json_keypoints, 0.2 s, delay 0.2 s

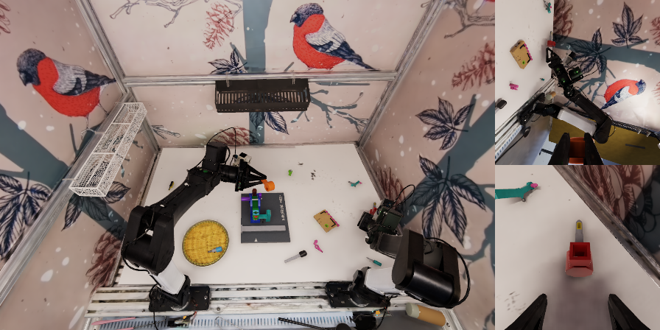R 267 -456 34, 64 -39 -67, -52 -86 0, 55. L 319 13 276, -6 -98 -19, 16 -20 97, 14. Camera -119 63 883, 64 0 -77, -2 -100 -1
{"right": {"points": [190.9, -409.9, 114.3, 286.9, -424.3, 34.2, 248.0, -488.6, 34.5]}, "left": {"points": [326.3, 130.7, 299.0, 321.6, 9.8, 292.2, 316.0, 16.6, 259.5]}}

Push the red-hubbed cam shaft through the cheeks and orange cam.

{"right": {"points": [206.4, -420.4, 105.8, 305.7, -437.1, 30.5, 266.4, -500.8, 30.0]}, "left": {"points": [326.3, 130.7, 299.0, 320.4, 11.2, 285.5, 317.1, 15.2, 266.2]}}
